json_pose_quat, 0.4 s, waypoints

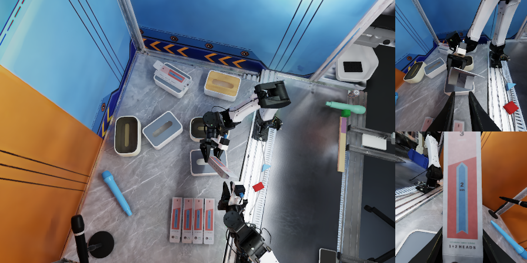R 234 -23 169, -12 99 -8, 86 15 49, 48. L 151 80 277, 30 -87 -39, -95 -23 -21, 24. Camera 250 190 1299, 6 -28 -96, -98 -20 0
{"right": {"position": [0.234, -0.023, 0.169], "rotation": [0.378, -0.332, -0.657, -0.562], "gripper": 0.048}, "left": {"position": [0.151, 0.080, 0.277], "rotation": [0.268, 0.618, -0.560, 0.483], "gripper": 0.024}}

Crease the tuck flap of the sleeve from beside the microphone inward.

{"right": {"position": [0.235, -0.025, 0.168], "rotation": [0.376, -0.336, -0.655, -0.563], "gripper": 0.037}, "left": {"position": [0.136, 0.098, 0.324], "rotation": [0.401, 0.812, -0.235, 0.354], "gripper": 0.052}}
